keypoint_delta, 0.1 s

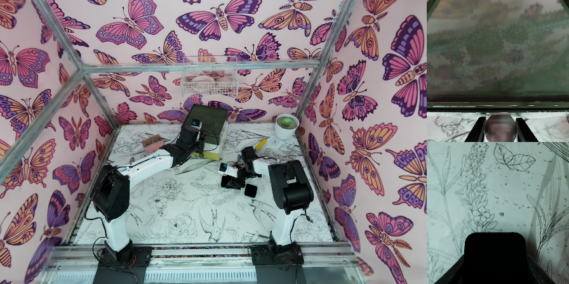R 57 872 446, -63 77 4, 14 6 99, 57. L -86 717 593, 24 57 79, 96 0 -29, 29. Camera 895, -2 78 63, 100 2 0

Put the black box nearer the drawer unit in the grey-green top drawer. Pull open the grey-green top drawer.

R498452502498500512500496503 L488499457493503500502503497
